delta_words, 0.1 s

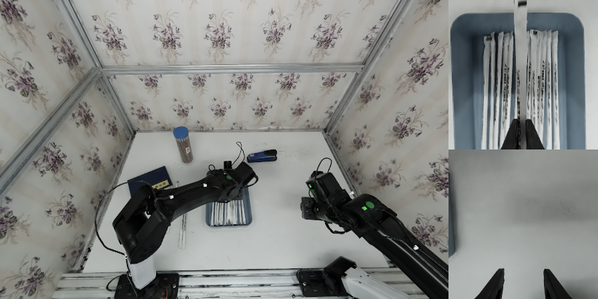R 292 623 268, 3 89 46, 100 0 -7, 40. L 15 705 366, 1 91 43, 100 -2 3, 7. Camera 789, 0 76 65, 100 0 0

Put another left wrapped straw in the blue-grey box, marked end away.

R right 0 tipaway 0 open 1 L right 4 down 44 near 3 tipnear 2 ccw 1 tipleft 2 close 1
